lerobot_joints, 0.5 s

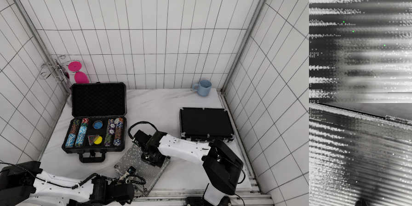R joints 55 95 64 -53 0 80, 178 -49 79, 7 8 -99, -42 -90 -10, 0. L joints -85 76 26 -20 -21 -44, 80 73 16, 37 -28 -88, -61 -79 0, 34. Camera -126 -59 881, 65 -1 -76, -1 -100 -1
{"right_j1.pos": 55.2, "right_j2.pos": 95.0, "right_j3.pos": 64.4, "right_j4.pos": -52.8, "right_j5.pos": -0.3, "right_j6.pos": 79.9, "right_grip.pos": 0, "left_j1.pos": -84.8, "left_j2.pos": 76.5, "left_j3.pos": 25.6, "left_j4.pos": -20.2, "left_j5.pos": -21.1, "left_j6.pos": -43.8, "left_grip.pos": 37}

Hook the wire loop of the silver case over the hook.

{"right_j1.pos": 55.3, "right_j2.pos": 97.7, "right_j3.pos": 62.1, "right_j4.pos": -53.2, "right_j5.pos": -0.7, "right_j6.pos": 79.3, "right_grip.pos": 0, "left_j1.pos": -84.7, "left_j2.pos": 77.1, "left_j3.pos": 26.2, "left_j4.pos": -20.4, "left_j5.pos": -21.5, "left_j6.pos": -44.6, "left_grip.pos": 32}
